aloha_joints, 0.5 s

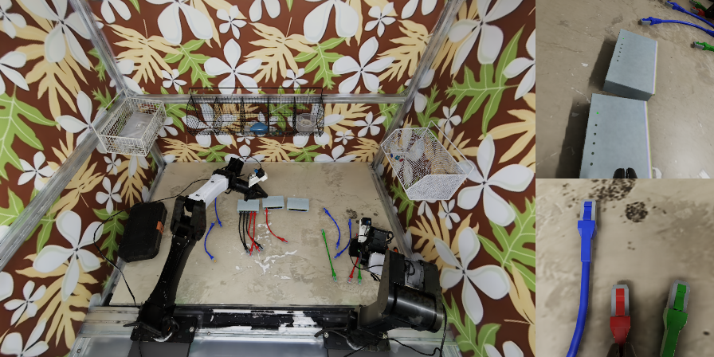R joints -19 88 24 14 -6 -9, 314 -384 14, 63 -9 -77, -13 -99 1, 5. L joints -17 154 134 -43 58 44, 507 1 65, -5 -87 -49, -96 -9 27, 0. Camera -97 -48 886, 65 4 -76, 4 -100 -2
[-0.297, 2.688, 2.335, -0.753, 1.011, 0.759, 0.00, -0.328, 1.527, 0.410, 0.248, -0.100, -0.150, 0.06]

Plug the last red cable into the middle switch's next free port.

[-0.298, 2.685, 2.309, -0.725, 1.012, 0.759, 0.00, -0.318, 1.276, 0.507, -0.100, -0.098, -0.142, 0.00]
